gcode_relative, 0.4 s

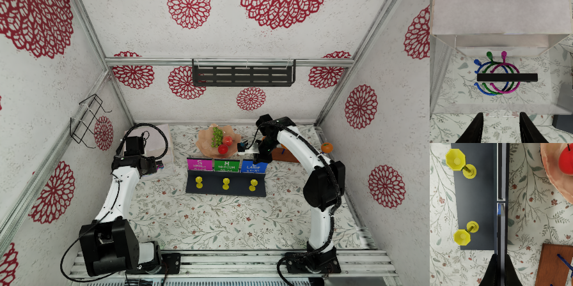R 382 -114 150, 1 26 -97, 100 -6 -1, 6. L 337 364 171, 50 13 -86, 24 -97 -1, 40. Camera -115 75 894, 63 -1 -78, 0 -100 0

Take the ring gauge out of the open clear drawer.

T1 G91 G1 X0.2 Y0.2 Z-7.9 A0.0 B0.0 C0.0 S0.0
T2 G91 G1 X10.5 Y-6.8 Z6.4 A5.6 B12.6 C-21.4 S39.6
